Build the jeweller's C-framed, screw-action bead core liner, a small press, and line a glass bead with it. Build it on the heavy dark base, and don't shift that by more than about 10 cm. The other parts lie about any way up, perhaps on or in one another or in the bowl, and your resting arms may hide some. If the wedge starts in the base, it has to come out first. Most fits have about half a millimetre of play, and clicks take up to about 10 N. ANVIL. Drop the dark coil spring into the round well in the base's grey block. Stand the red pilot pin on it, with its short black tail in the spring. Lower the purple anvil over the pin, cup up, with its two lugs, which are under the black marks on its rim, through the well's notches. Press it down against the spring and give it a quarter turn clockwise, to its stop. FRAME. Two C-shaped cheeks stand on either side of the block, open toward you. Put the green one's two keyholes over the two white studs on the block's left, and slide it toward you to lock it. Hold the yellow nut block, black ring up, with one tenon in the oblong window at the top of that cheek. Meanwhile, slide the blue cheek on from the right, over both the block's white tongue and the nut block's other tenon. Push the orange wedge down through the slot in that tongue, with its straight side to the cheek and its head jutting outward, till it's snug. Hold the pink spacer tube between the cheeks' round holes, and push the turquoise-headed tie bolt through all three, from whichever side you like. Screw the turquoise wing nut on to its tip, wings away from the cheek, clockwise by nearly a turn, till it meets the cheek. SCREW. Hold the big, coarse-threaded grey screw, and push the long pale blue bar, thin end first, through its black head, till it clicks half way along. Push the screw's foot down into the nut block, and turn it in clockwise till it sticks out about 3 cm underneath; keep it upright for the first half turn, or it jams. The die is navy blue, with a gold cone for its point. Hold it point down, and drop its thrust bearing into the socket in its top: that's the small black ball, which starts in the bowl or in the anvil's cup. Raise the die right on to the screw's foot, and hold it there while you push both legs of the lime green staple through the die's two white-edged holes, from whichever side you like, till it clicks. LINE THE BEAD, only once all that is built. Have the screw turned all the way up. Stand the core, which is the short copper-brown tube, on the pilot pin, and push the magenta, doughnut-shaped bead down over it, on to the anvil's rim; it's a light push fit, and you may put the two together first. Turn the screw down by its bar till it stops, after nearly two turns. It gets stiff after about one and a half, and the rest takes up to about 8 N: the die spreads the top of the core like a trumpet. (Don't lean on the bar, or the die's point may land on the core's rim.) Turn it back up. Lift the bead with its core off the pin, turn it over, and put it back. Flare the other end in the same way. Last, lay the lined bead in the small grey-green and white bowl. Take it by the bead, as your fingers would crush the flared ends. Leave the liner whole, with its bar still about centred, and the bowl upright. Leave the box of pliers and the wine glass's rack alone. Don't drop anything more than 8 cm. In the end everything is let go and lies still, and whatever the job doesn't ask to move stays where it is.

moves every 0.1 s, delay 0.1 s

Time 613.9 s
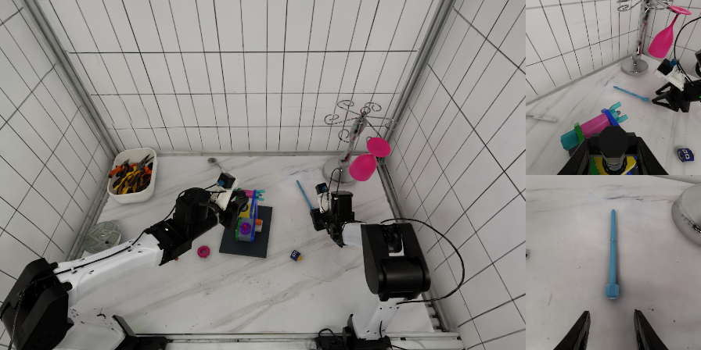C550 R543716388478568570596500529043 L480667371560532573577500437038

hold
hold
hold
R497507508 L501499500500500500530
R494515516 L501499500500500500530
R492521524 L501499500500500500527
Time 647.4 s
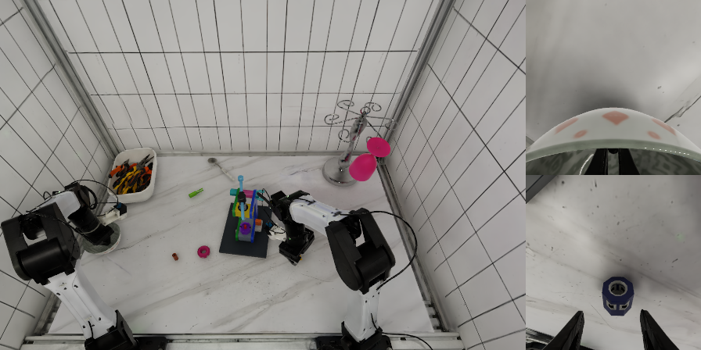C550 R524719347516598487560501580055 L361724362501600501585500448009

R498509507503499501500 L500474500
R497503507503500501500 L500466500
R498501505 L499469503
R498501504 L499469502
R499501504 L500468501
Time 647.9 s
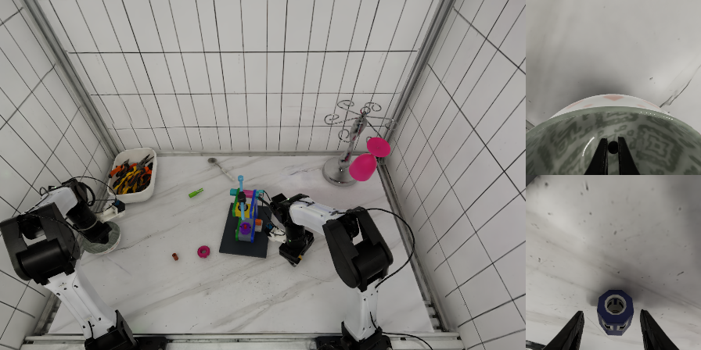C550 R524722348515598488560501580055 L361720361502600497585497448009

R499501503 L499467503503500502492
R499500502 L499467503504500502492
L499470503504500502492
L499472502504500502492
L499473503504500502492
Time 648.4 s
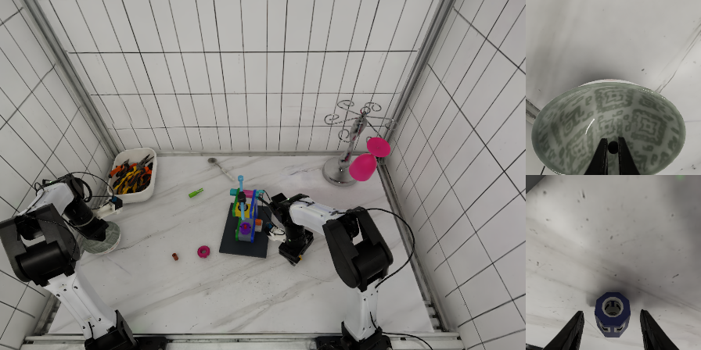C550 R524722348515598489560500580055 L361714361502600496585496448009

L499473504505500502492
L499473504505500502492
L499476504505500502492
L499479504505500502492
L499481504505500502492
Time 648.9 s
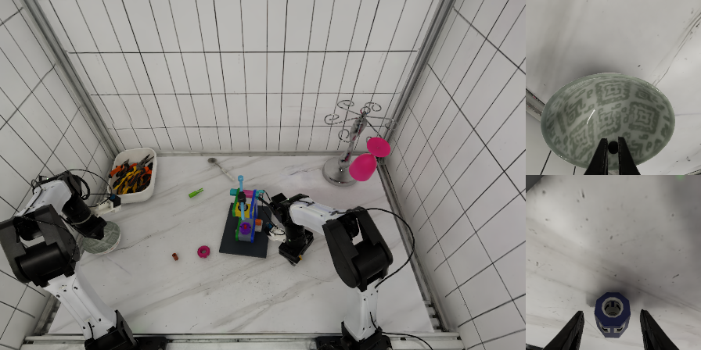C550 R524722348515598489560500580055 L361711361503600496585496448009

L499482505505500502492
L499482505505500503492
L499482505505500503492
L498484505505500502492
L498489503503500501492
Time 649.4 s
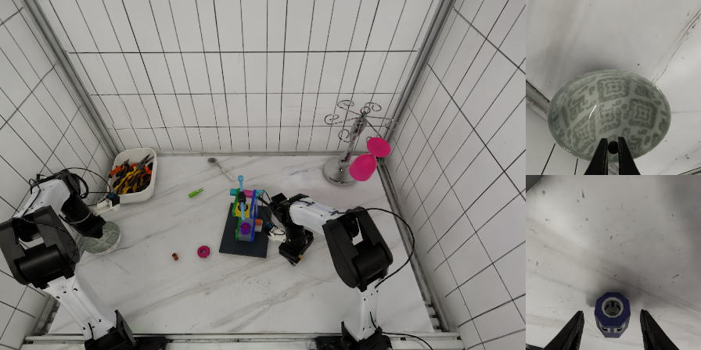C550 R524722348515598489560500580055 L361708361501600498585498448009

L500497502
L502502500
L501503500
L500503500
L501503500
L501503500
L501502500
L501503500
L501502500
L501502500
L500502500
L501502500
L501502500
L501502500
L500502500
L500502500
hold
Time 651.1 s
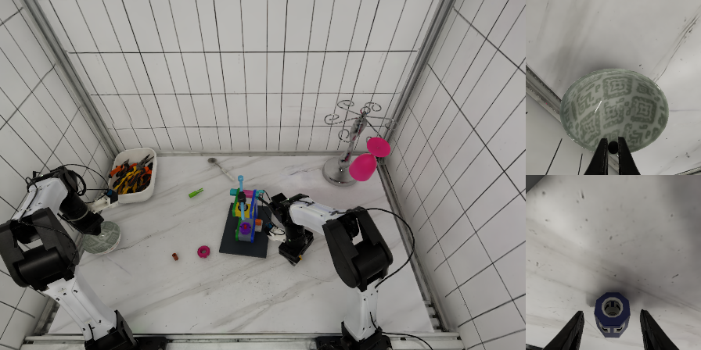C550 R524722348515598489560500580055 L360706362501600500585500448009

hold
hold
hold
R500500500500500500460 L515498497502504498492
R500500500500500500460 L530497494503507495492
R500500500500500500464 L528496493503507495492
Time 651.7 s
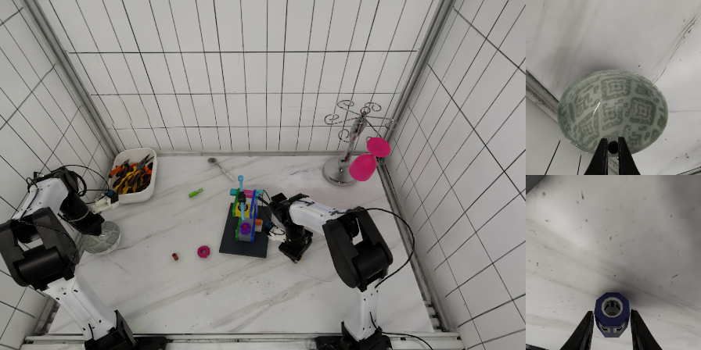C550 R524722348515598489560500580031 L362707361502600499585498447009

R500500500500500500473 L533489496506508495492
R500500500500500500473 L535486497508509494492
R500500500500500500473 L530489495507507495492
L534489496507508494492
L537490496508509494492
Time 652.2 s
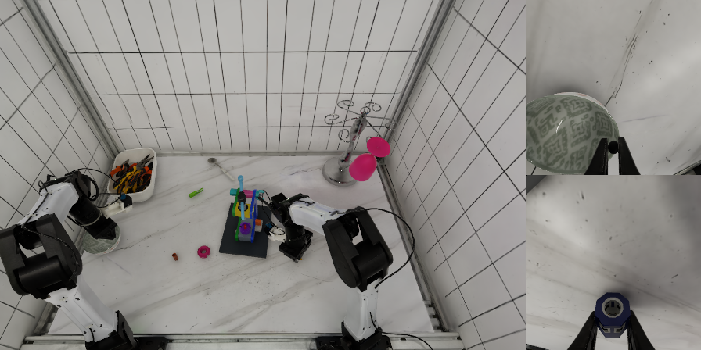C550 R524722348515598489560500580027 L375706358511599501579492439009

L530492496507507495492
R499485498501500502490 L532490497507508494492
R497471497503500504490 L532490498508508494492
R497467497503500504490 L530492496507507494492
R492467493508500510490 L536491495507509493492
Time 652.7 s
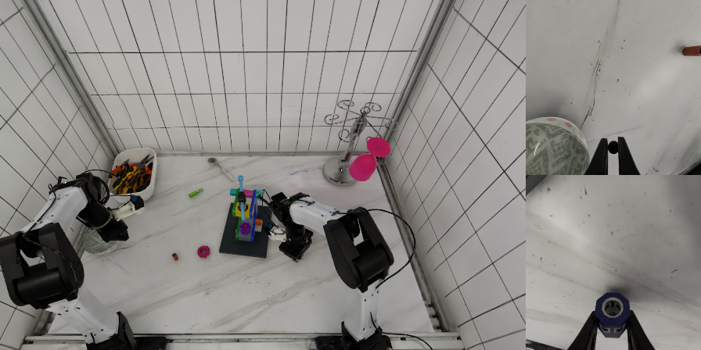C550 R524719348515598489560500580027 L387704356519598504572489431009

R488473488511500516490 L539490495508509492492
R490483487509500514490 L531492496507507494492
R485489487511499517490 L534491496507508493492
R480494490513499519490 L537490496508508492492
R482496490511498517490 L530492496507507494492
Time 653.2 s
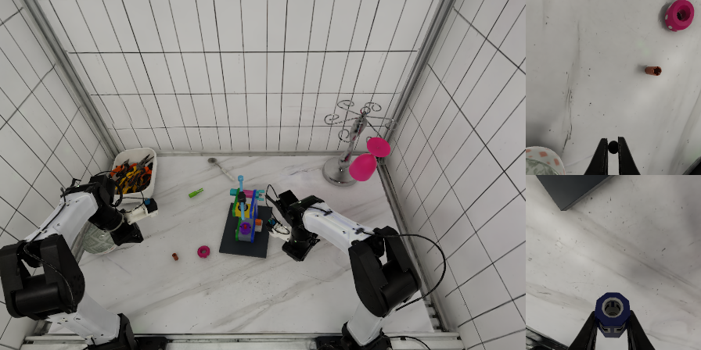C550 R523711344502600500561499579027 L400703354527596506563487423009

R478492494513499519490 L535491495507507493492
R475492496515499521490 L537491496508507492492
R479494496513499518490 L530493496506506493492
R477491496514499520490 L534491496507506492492
R473490499516499522490 L537491496507507491492
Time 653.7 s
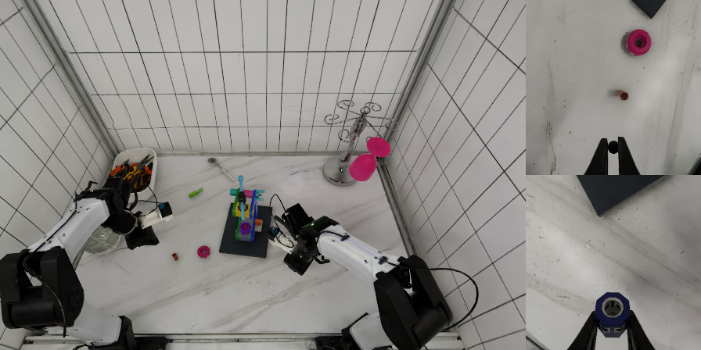C550 R519711338485598511560500580027 L414701351535593507552487415009

R476491498513498519490 L531492496506505492492
R473488500514498520490 L535491496507506491492
R469487503516499522490 L538491496507506490492
R474490501514499519490 L530492496506504492492
R471487503515499521490 L535490496507506491492
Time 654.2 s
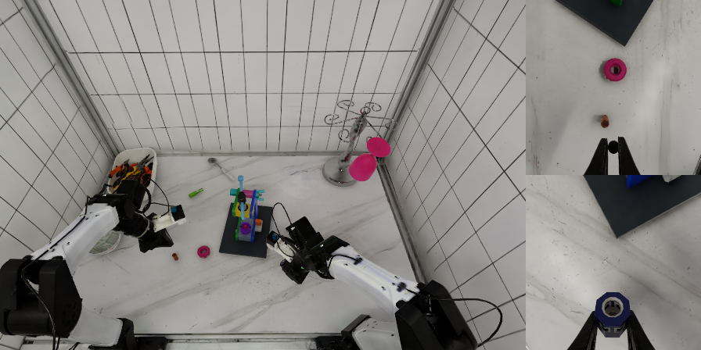C550 R514711335467592524560501580027 L427699349544590507542487410009

R467484506517499524490 L538490496507506490492
R471485505515499521490 L531491497506505492492
R468481507516499522490 L535490497506506491492
R463478511518499524490 L537489497507506490492
R468480509516498521490 L530491498507504491492
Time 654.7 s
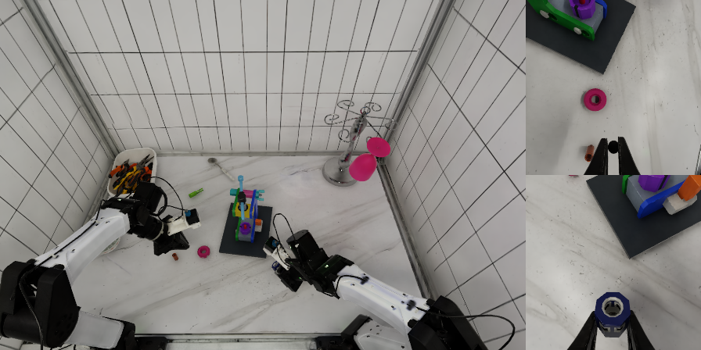C550 R507711333452581534559501580027 L440698346551586505531487406009

R466478510517499523490 L535490496507506490492
R462473513519500526490 L538488497507506489492
R466475511517499522490 L531489499507505491492
R465474513518500523490 L535489497507506490492
R462469516520501526490 L538488497507506489492
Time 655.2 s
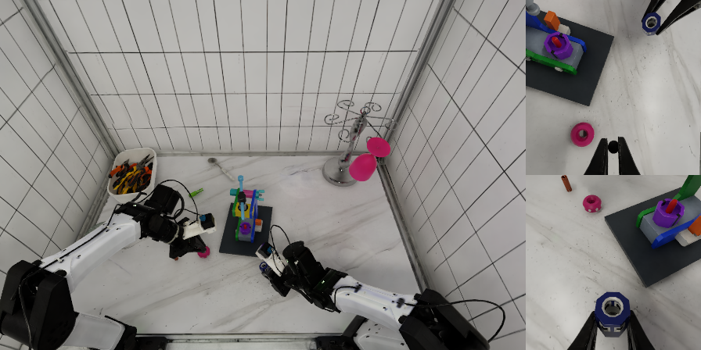C550 R497711334438566541557503582027 L453696343559581503520490403009

R468472513518501523490 L531489498506505490492
R469468513518501524490 L534488497506506490492
R469461515519501525490 L531490499506505490492
R469463512519501525490 L532491499506505491492
R478465509516501521490 L524493499504504492492
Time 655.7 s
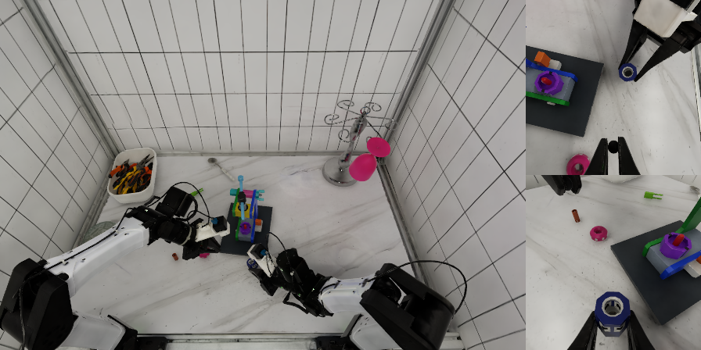C550 R487712336428550548557502582027 L464694341565576502511494401009

R481463508515501520490 L520495501503503493492
R483462507515501519490 L518495501503502493492
R484468505513500517490 L519495500503502494492
R486471503512500516490 L518494500503503494492
R488470504511501516490 L515495500503502494492
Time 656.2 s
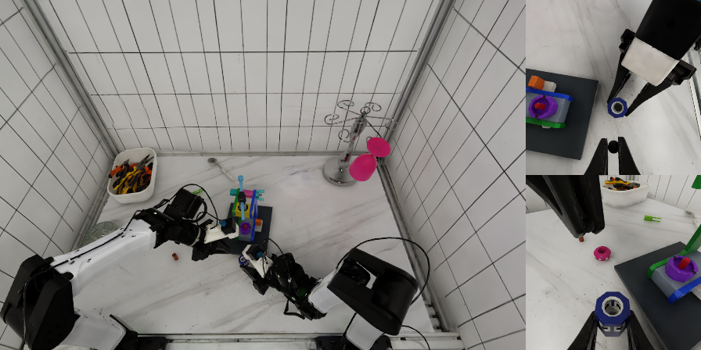C550 R481710338423537552556502583027 L471693340569572501506495400009

R488469503511501515490 L514495502503502494492
R489469503511500515490 L514493501504502494492
R489469503510500514490 L514494501503502494492
R490470503510500513490 L512494501503502495492
R492470503509500512490 L509495502502501496492
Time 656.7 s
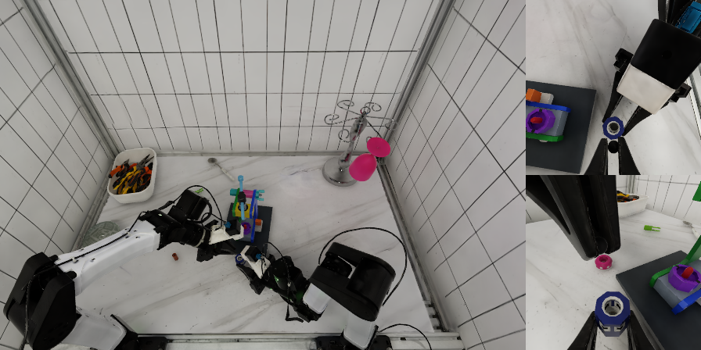C550 R478709339421529554557501582027 L475692339571570500503497400009

R494472502508500511490 L507495502502500496492
R495474502507500510490 L506494502502500496492
R496476501506500509490 L506494503503500496492
R496477501506500508490 L505494502503500496492
R497479501505500508490 L504495502502500497492
